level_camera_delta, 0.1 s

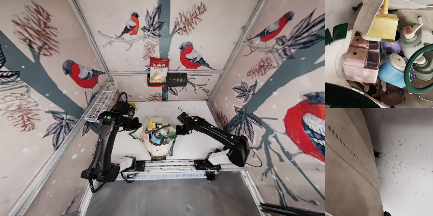R 119 715 329, -40 91 8, 92 39 10, 9. L -167 558 308, 34 89 30, 93 -36 1, 17. Camera 884, 0 76 65, 100 0 0

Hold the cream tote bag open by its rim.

R502500498500502501494 L460490535525504511493
